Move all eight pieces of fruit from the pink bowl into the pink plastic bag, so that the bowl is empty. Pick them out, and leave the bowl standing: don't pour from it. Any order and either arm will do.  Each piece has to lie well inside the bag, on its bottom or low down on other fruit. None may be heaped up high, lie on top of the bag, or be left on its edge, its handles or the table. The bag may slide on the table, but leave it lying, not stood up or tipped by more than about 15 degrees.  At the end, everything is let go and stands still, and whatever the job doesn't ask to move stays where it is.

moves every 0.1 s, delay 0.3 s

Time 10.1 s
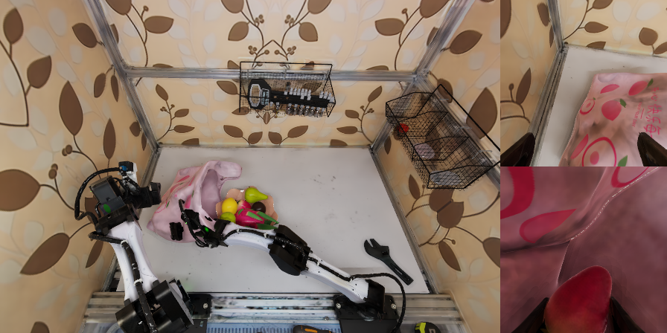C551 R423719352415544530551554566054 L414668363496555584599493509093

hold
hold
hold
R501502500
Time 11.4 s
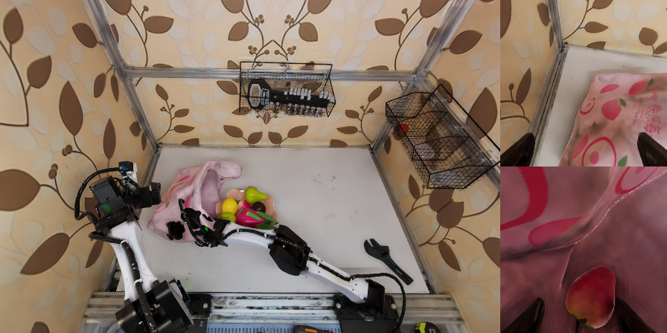C551 R423719352415544529551554567067 L414668363496555584599493509093

R560425524512488491500
R565437518512487490500
R569459511511486486500
R573478506509486483513
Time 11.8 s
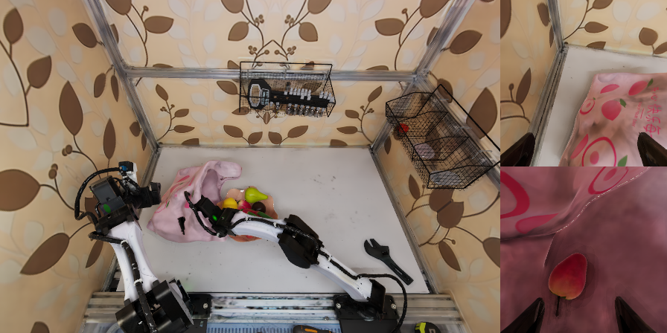C551 R437712357421555526554543573067 L414668363496555584599493509093

R575486504509485482513
R577489504509485482507
R578488505509485482500
R578489504510484483500
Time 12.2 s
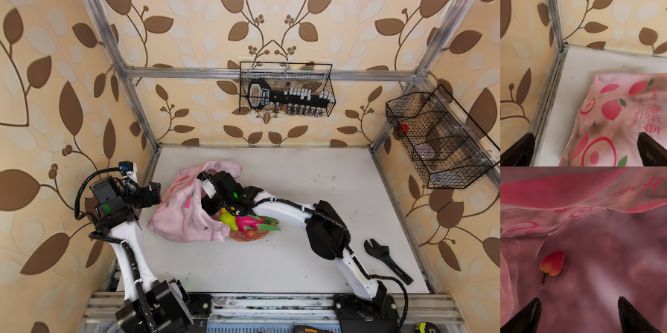C551 R458698365425561526551528581076 L414668363496555584599493509093

R578494503511484483500
R576503502510485483500
R572508502509486484500
R560511501507487487500
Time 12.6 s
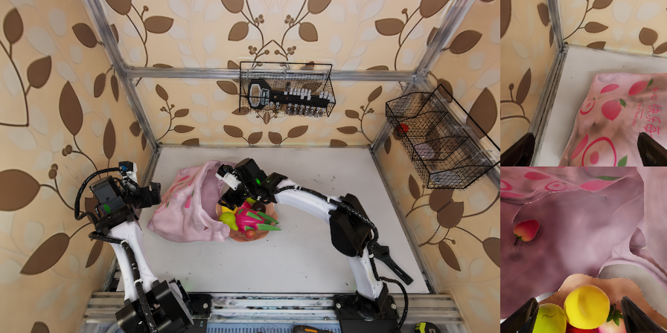C551 R481695372434570526546510588079 L414668363496555584599493509093

R551512500506489490500
R537510495502492494500
R528508492499496496500
R515501490498497499500
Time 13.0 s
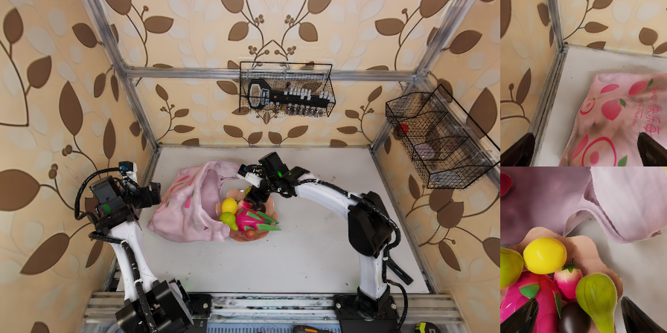C551 R503697377443577529539495592079 L414668363496555584599493509093

R508496489498497501500
R505494489499497501500
R504494489498497501500
R504494490498498502500
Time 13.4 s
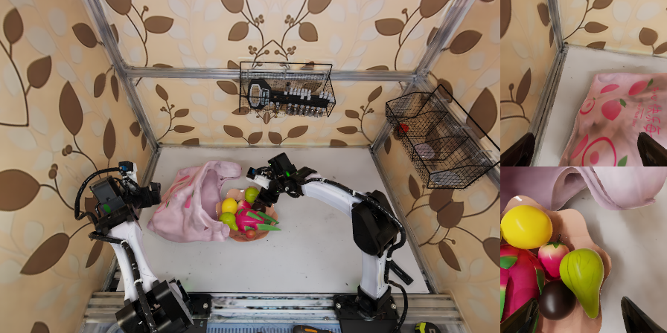C551 R511702379447580528536491593079 L414668363496555584599493509093

R504494490498498502500
R503495491
R502496494
R501501496
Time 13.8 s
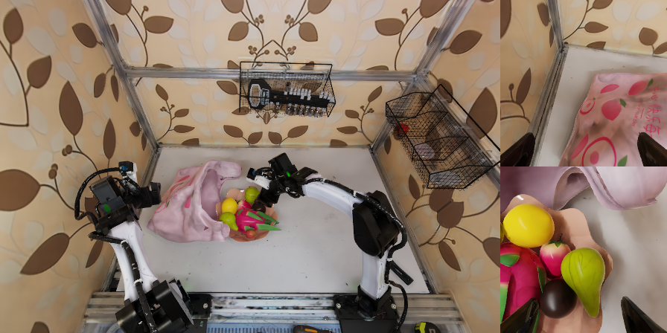C551 R511701378446580528535491593079 L414668363496555584599493509093

R502504497
R502505498
R501503499
R501502500
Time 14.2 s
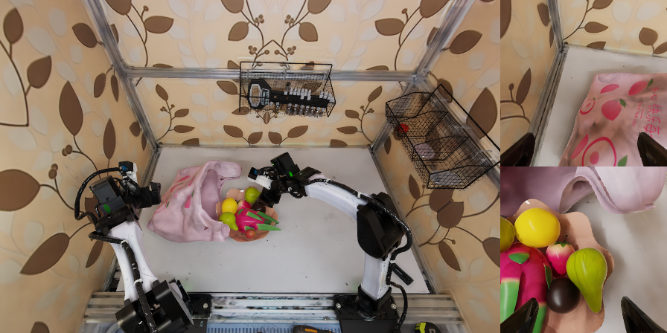C551 R511699376444578527534492594079 L414668363496555584599493509093

hold
hold
R493510510507496496495
R485518520513492492495
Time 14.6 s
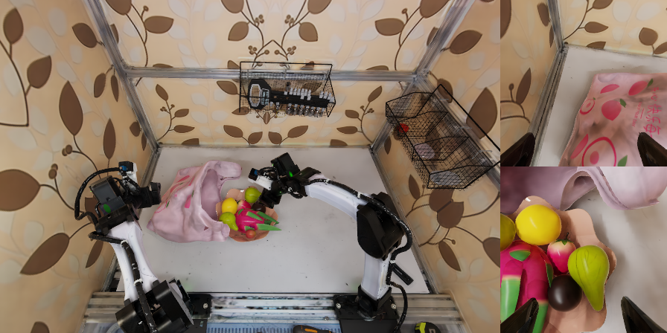C551 R512700376445579526534493594079 L414668363496555584599493509093

R478526523510494494493
R473532525506498497500
R475530520503500499500
R478523518503501500500
R483516516503501500500
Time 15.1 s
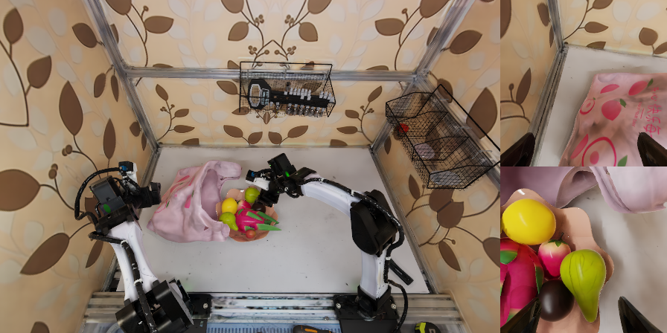C551 R510703378446580527529487595074 L414668363496555584599493509093

R486512512503501500500
R489509509
R491507508503501499500
R492505508502502499500
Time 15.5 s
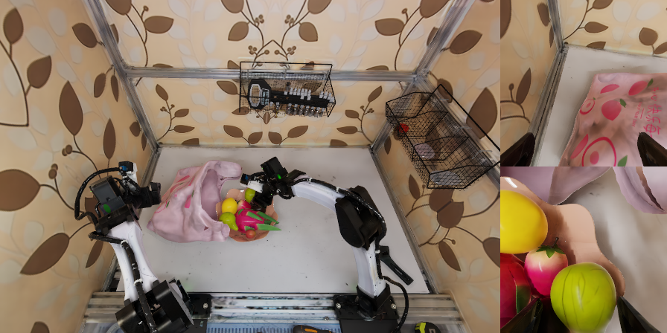C551 R505712382447581525527488595072 L414668363496555584599493509093

R492505508502502499500
R493505508502502499495
R494507507502502499495
R495507505501502499492
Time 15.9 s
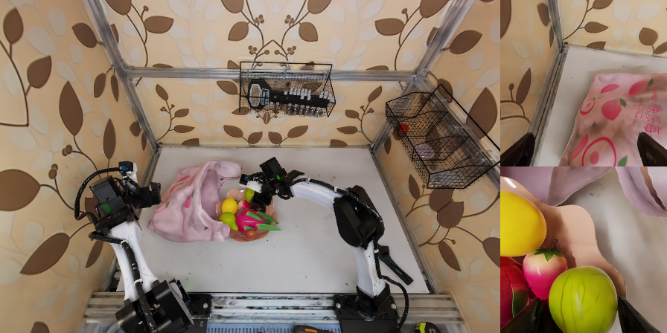C551 R504713382447581526527488596072 L414668363496555584599493509093

R497504504501501500492
R499500503501501500492
R500499502501501500492
R500499502501501500492
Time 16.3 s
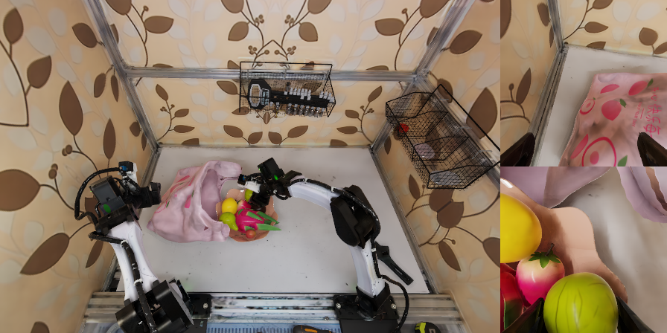C551 R503714383448581527527486595064 L414668363496555584599493509093

R500499502501500500492
R500499502500500500495
R500499501500500500495
R500499501500500500506
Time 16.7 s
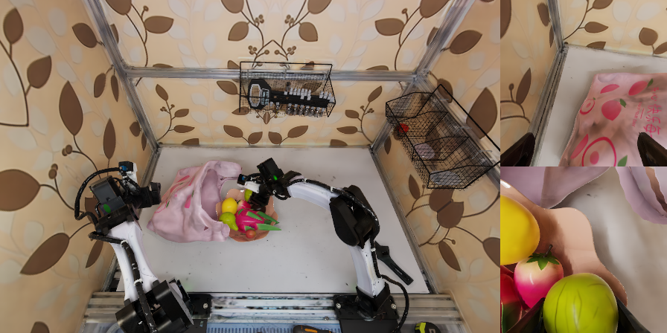C551 R503714383448581527528486595060 L414668363496555584599493509093

hold
R507487491496500497500
R513474482492501495500
R505449482496501499500
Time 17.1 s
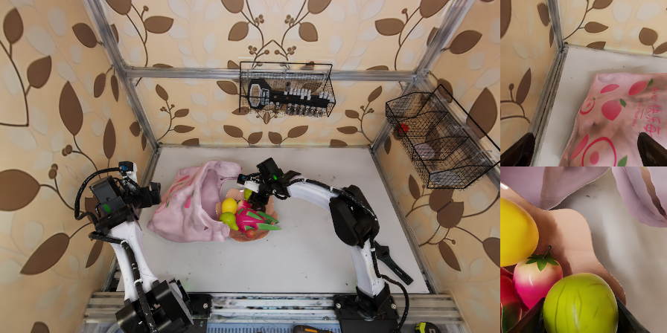C551 R502714384448581528528486595059 L414668363496555584599493509093

R496427483500501505500
R474413485507501512500
R455409486512501518500
R439428483514500520500
